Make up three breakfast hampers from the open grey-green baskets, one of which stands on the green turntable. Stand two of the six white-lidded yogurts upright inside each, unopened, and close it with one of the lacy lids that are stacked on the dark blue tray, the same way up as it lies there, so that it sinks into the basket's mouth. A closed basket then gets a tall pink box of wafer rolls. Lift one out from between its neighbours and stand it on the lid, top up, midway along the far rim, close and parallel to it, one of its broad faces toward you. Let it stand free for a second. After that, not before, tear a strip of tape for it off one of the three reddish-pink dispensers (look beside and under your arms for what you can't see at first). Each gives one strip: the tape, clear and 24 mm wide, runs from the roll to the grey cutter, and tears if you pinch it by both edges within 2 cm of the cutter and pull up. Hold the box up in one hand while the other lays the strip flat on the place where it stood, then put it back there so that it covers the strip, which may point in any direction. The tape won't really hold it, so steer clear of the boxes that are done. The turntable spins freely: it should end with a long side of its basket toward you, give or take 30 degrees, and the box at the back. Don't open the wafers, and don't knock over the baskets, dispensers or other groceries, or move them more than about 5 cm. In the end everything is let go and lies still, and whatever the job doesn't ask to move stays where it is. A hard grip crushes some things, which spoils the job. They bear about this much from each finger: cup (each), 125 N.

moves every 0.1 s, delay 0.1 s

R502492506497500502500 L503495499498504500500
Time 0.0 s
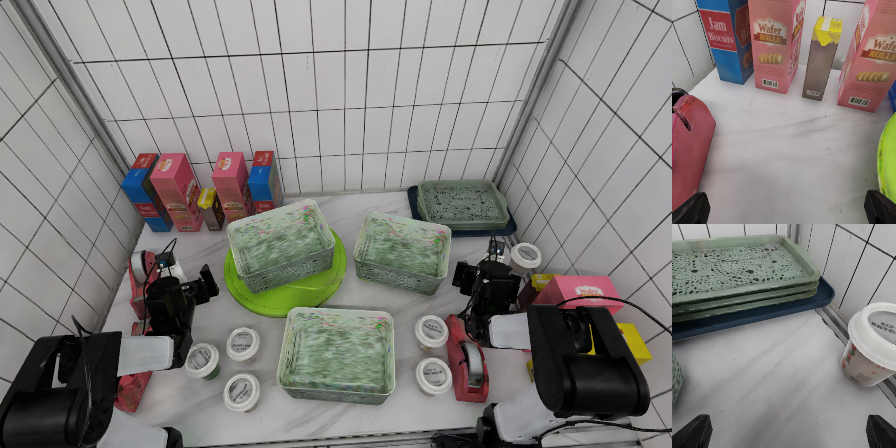C549 R598687372532544584594491468093 L410685370473533590595493531092

R505484511493500504500 L506489497496509499500
R508471520490501506500 L511479495494516499494
R512461524488501508500 L514469496493521500494
R513470518483501510500 L518467496491525501500
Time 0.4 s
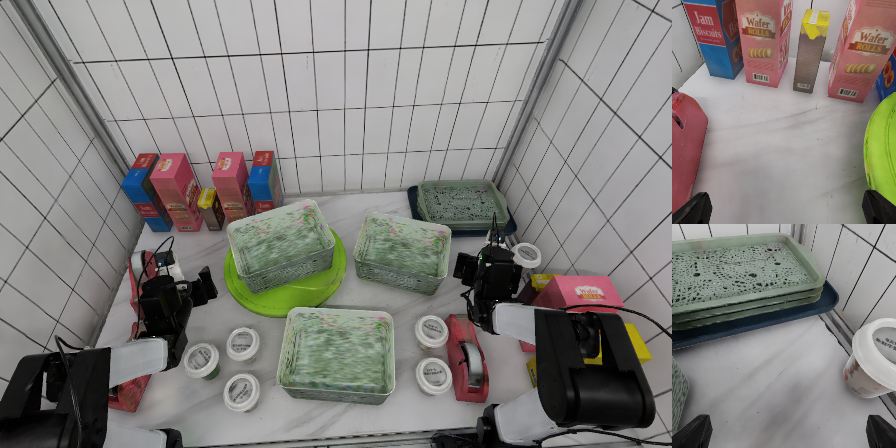C549 R599681378531549582595491470093 L412682368481537591597492524088

R513484510478501512500 L523474493487527501500
R511497502475501513500 L526482489484528501493
R510505498473500513500 L528485486483529502493
R511512493473500513500 L529483484483529503500
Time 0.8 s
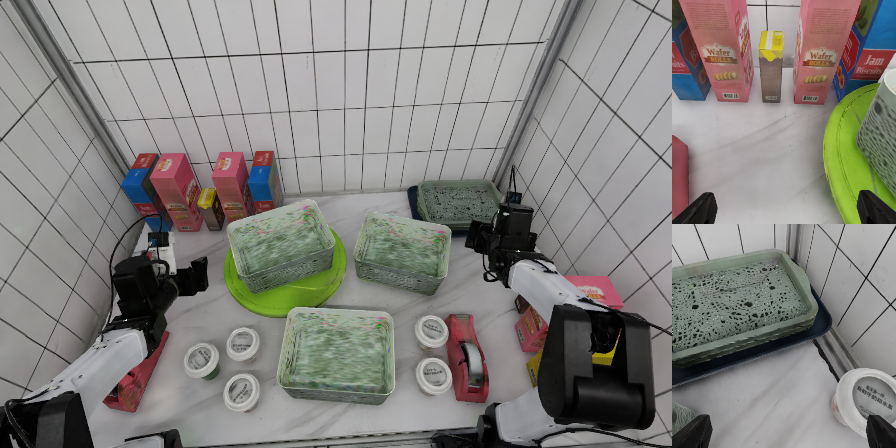C549 R604669386528562574595494469093 L416670368501544590600493502082

R512513490474500513500 L530481483484529503500
R517513487475500512500 L531479481485528504493
R521513486476499512500 L533480480485528505493
R527514484477499512500 L537483479484527506500
